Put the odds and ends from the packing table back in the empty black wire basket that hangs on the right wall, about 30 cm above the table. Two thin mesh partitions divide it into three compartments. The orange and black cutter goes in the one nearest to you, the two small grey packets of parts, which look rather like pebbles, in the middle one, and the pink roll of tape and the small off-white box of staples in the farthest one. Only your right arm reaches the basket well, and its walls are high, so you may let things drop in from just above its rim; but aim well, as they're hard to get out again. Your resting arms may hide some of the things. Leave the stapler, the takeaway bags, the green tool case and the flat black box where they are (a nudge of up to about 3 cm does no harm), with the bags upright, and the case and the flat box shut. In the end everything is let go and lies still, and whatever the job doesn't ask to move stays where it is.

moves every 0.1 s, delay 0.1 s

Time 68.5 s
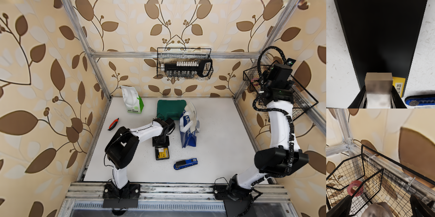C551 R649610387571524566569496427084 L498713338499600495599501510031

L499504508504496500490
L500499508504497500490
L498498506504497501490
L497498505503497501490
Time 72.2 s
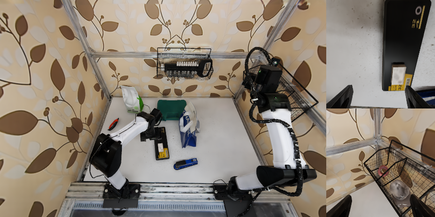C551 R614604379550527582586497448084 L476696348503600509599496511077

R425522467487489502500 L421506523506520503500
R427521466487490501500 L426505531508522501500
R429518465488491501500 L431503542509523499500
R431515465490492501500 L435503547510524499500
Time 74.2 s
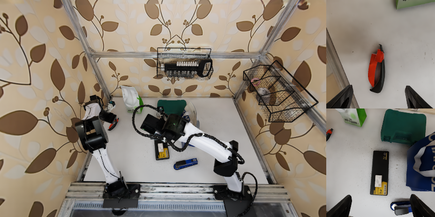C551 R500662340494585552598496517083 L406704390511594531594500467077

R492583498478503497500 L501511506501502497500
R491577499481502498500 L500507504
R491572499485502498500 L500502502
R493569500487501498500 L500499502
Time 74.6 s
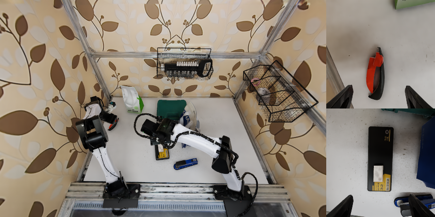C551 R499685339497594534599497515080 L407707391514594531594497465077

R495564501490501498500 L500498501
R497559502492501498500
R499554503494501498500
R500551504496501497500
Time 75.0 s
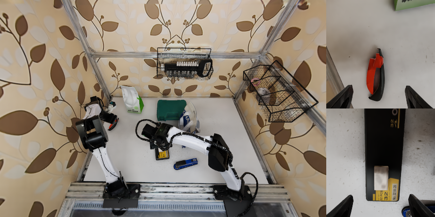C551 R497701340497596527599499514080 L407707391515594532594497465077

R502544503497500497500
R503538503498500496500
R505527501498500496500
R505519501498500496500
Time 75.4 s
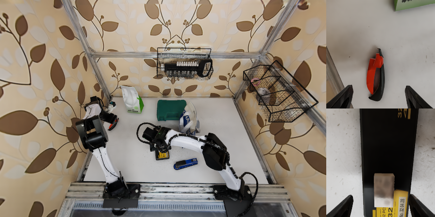C551 R496710341496596527599501514080 L407707391515594532594497465077

R508516500497500495500
R510515499497500494500
R511515498497500493500
R511515497497500493500
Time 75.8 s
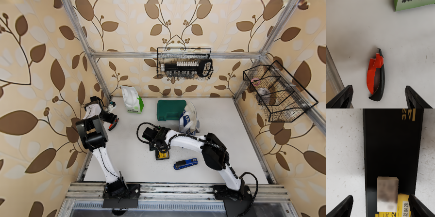C551 R495710341494596527599502514080 L407707391515594532594497465077

R510514497497500494500
R508509498498500495500
R507503499499499497500
R504501499
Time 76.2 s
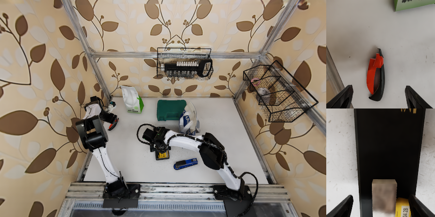C551 R497714341498597525599498514080 L407707391515594532594497465077

R502500499
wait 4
R499498500
R499498500
R499498500500500500460
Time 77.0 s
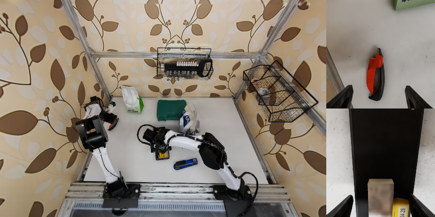C551 R498714341499597524599497514080 L407707391515594531594497465077

R499498500500500500460
R499498500500500500460
R499498501501500501460
R498498501501500501469
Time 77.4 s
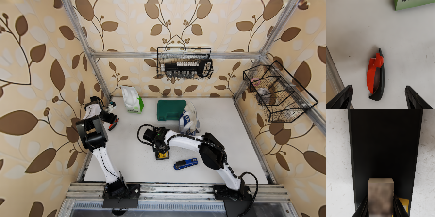C551 R498714340500597524599497514031 L407707391514594531594497465077

R498498501501500501469
R499498501501501501469
R499486500
R499474499
R501447498504500501490
R501423498507500502490
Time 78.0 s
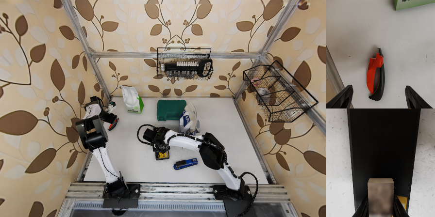C551 R498711340501597524599496514031 L407707391514594531594497465077

R504404497514500503490
R507393495519499504490
R512392494522500504490
R515395497524500503490
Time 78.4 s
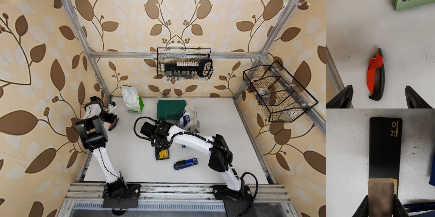C551 R496683340494592538599499517031 L407707391514594531594497465077

R520400502526502502490
R524403505527502501490
R536406510527504500490
R545408516527505499490
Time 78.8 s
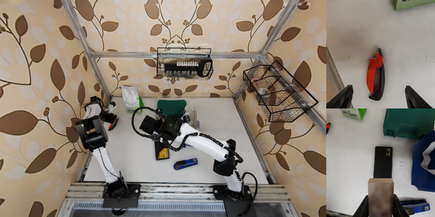C551 R499654341490580559599500517031 L407707391514594531594497465077

R559416523526507498490
R568421529525508498490
R577430535523510497490
R580436540523511498490
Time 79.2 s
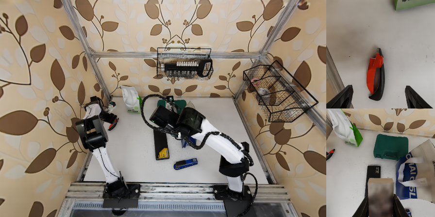C551 R517631348495566575599495510031 L407707391514594531594497465077

R577446542521511499490
R572452543520510499490
R569455545519510501490
R568458545518509501490
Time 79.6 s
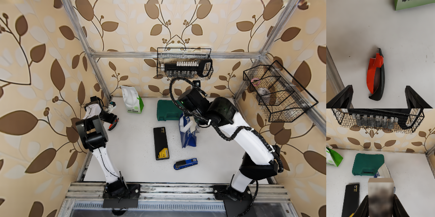C551 R544619361509553584599491496031 L407707391514594531594497465077

R568461545517509501490
R567462544516507501490
R564463544516506502490
R563464544516505502490
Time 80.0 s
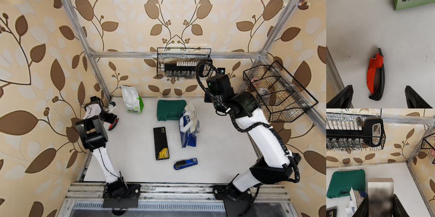C551 R572612375524544587597489478031 L407707391514594531594497465077

R562465544517504502490
R562464544517504501490
R562466545517504501490
R562468549517504500490
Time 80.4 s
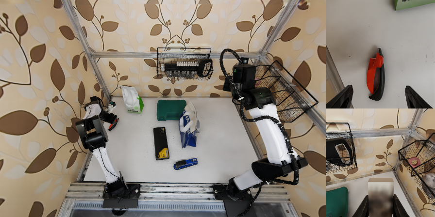C551 R598606386536535586593491465031 L407707391514594531594497465077

R562474552516504499490
R564477552516505499490
R562482548515505498490
R561484545515506498490
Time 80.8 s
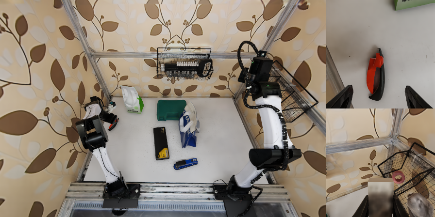C551 R623607401547529583588492453031 L407707391514594531594497465077

R554489540514506498490
R548492536514506498490
R539493530512504498490
R533491525512503497490
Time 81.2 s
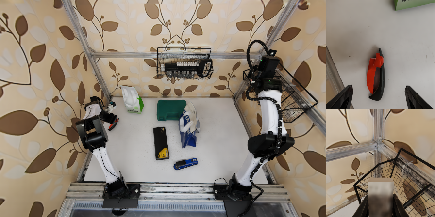C551 R642613411557527578582493443031 L407707391514594531594497465077

R525486520512502497490
R519484516512502497490
R510480512511500497490
R504479509510499498490
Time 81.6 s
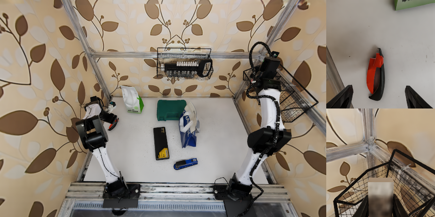C551 R649615415560524576580493440031 L407707391514594531594497465077

R501479506509498498490
R500479506509498498490
R500482506508498498490
R500483506508498499490
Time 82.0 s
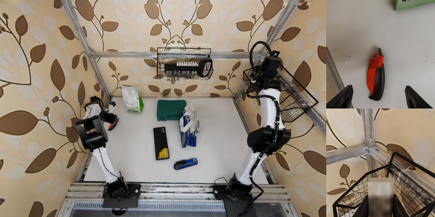C551 R649614415560522577579494440031 L407707391514594531594497465077

R501484505507499499490
R501489503505499499490
R500495502503499500490
hold
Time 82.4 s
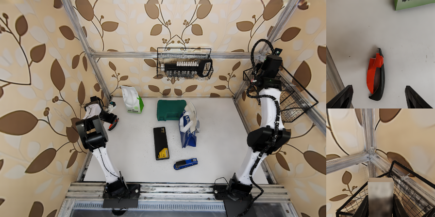C551 R650609416560517579580497440031 L407707391514594531594497465077

R500503501
R500504501
R500505500
R500505500
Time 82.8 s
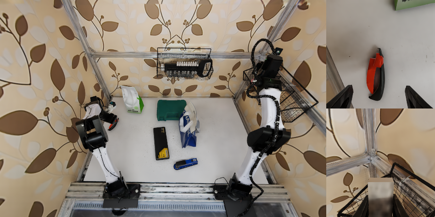C551 R649609416559516579580497441031 L407707391514594531594497465078

R500505500
R500503500
hold
hold
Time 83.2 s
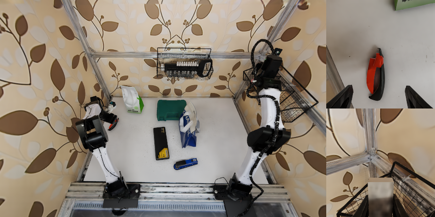C551 R649610417559517579580497441031 L407707391514594531594497465078

hold
R500501499500500500530 L498511506
R500501499500500500530 L497522511500501500500
R500501499500500500526 L498534516
R500497498 L500548519
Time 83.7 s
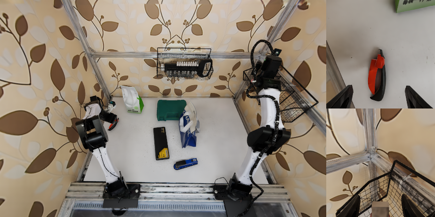C551 R650611417559518579580496441060 L406707393513593534594500465078

R500496498 L502554514497501499500
R500496498 L504550511497501499500
R500496498 L504535508
R499496498 L502525505
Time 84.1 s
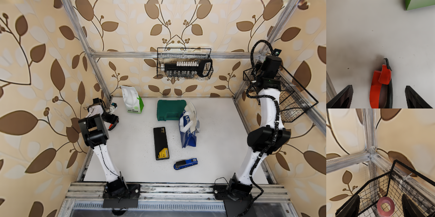C551 R650611417559517579580496441060 L406716397514593533593499464078

R499497498 L501522501
R499497498 L501523499497499499500
R499496498 L502523498496499498500
R499494498 L502523497496499498500
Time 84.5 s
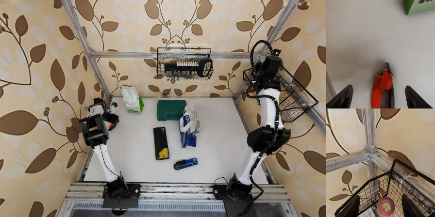C551 R650611417559518579580496441060 L406716398513593535593500464078

R499494498 L502521497496500498500
R499494498 L502515497497500499500
R499494498 L501506498
R499495498 L501501500
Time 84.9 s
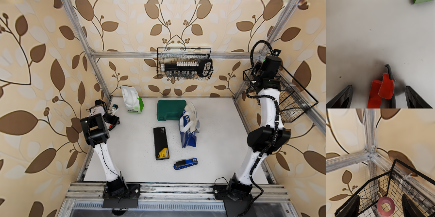C551 R650611417559518579580496441060 L406722397515594532593498464078

R499495498
R499495498
R499496498
R500498499
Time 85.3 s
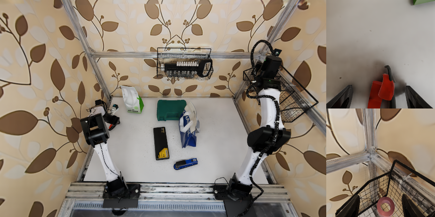C551 R650610417559517579580497441060 L406722398514594532593498464078

hold
hold
hold
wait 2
L502501499500501500485
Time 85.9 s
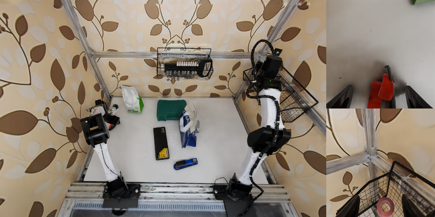C551 R649610416559517579580497441060 L406722398514594532593498464078

L503502499500502500485
L503502499499502500460
L504502498499501499460
L504502498499501499460
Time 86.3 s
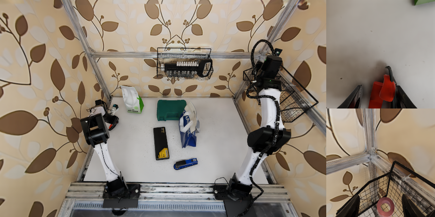C551 R649610416559517579580497441060 L406722398514594532593499464034

L503502498499501499467
L503502498499501499467
L502502498499501499467
L502490498
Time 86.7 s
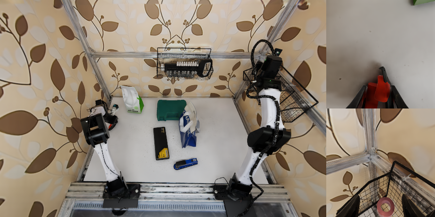C551 R649610416559517579580497441060 L406722398514594532593499464034

L502479497
L502457489
L501435482501499500490
L499428461503496501490
L498425445506494502490
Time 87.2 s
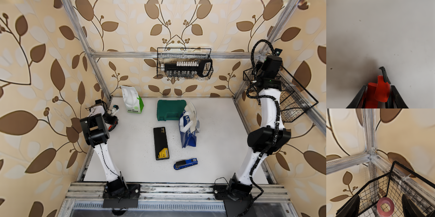C551 R650610416559517579580497441060 L409715392516595527593494464034

L506442430506490502490
L512462426505488502490
L533477440504487502490
L547480456505486503490
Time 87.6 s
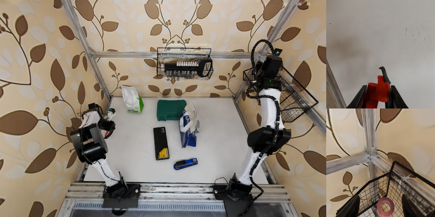C551 R650610416559517579580497441060 L415703364514595527596493474034

L559478475507485504490
L567478484508484504490
L567480490507482503490
L566483492507480502490
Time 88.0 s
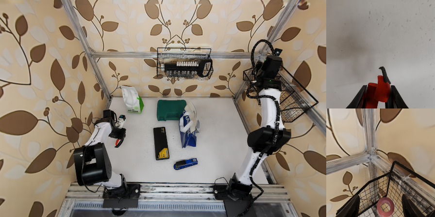C551 R650610416559517579580497441060 L441700353509596528598497478034

L564486495506478501490
L563487496506477501490
L559488498506477501490
L557489499506477501490
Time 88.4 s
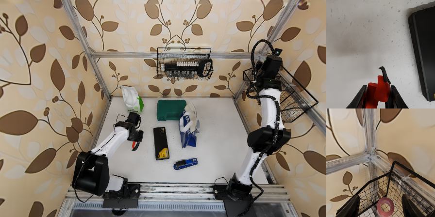C551 R650610416559517579580497441060 L466699348505596529599499487034

L553492503506477501490
L552493506507478500490
L547497506508479500490
L543499507508481499490
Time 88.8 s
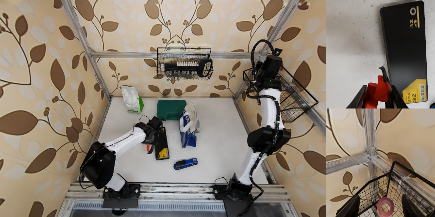C551 R650610416559517579580497441060 L486702345499596528600502498034

L534506508507484499490
L528511511507486499490
L518515514508489498490
L511517516509491498490
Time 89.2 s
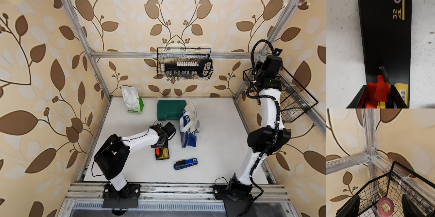C551 R650610416559517579580497441060 L496710342494596527600504508034

L506513517509493497490
L501513515507495498490
L500505514507496499490
L501498513507497499490
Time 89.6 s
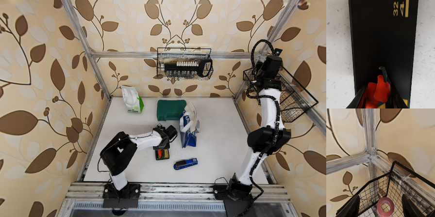C551 R650610416559517579580497441060 L498715344495595530599502511034

L500497511506498500490
L498497509505498500490
L497497508504498501490
L498497507503498501490
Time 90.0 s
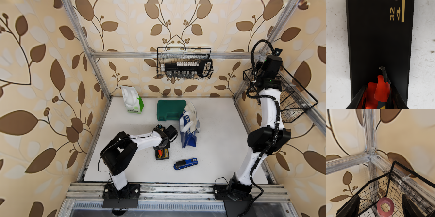C551 R650610416559517579580497441060 L498715345495595532599501512034

L498497505
L499497504
L500497503
L500497503
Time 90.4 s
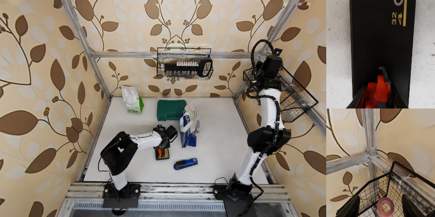C551 R650610416559517579580497441060 L497715346494594534599502513034

L501498502
L501498502
L501498502
L502498502
L501498501
hold
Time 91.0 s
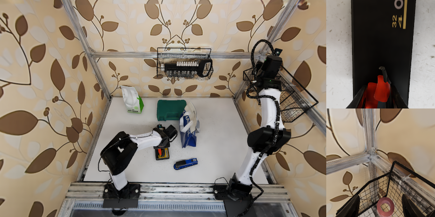C551 R650610416559517579580497441060 L498715347494594534599501514034

hold
hold
L500500499500501500540
L500500499500501500540
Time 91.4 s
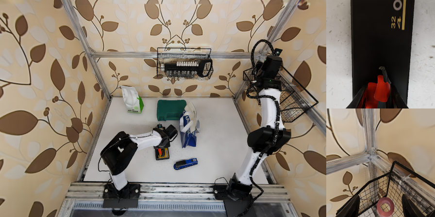C551 R650610416559517579580497441060 L498715347494594534599501514039

L500500499500501500540
L500500499500500500510
L500500499500500500505
hold
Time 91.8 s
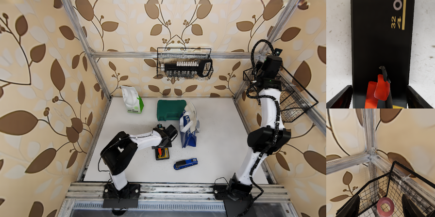C551 R650610416559517579580497441060 L498715347494594534599501514079

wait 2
R489499495498498501500 L500489497
R478498490497496501500 L500479496
R455497479494492503500 L483465500504500500500
R435494468492488504500 L466454506508499500500
R417489461492485504500 L443457514512499501500
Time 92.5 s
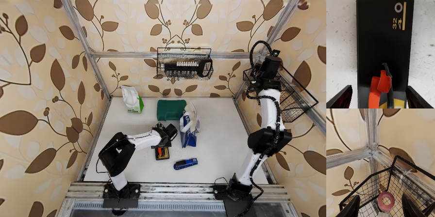C551 R642612413555523580583495445060 L495707347495593537599499514080

R413490456492485505500 L424471517513499504500
R417499456491486505500 L416486518513500507500
R420511458488487505500 L421490522515502507500
R423520459487489504500 L427488527517504506500
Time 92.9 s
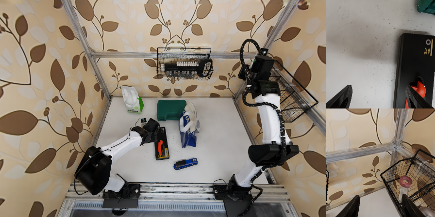C551 R612605401537527589593496463060 L468700352489588547598500522080

R425523458486490502500 L430486531519505505500
R427524457487492501500 L436486532519507504500
R430521455489493501500 L442486532519508503500
R433521454490494500500 L452486532518510502500
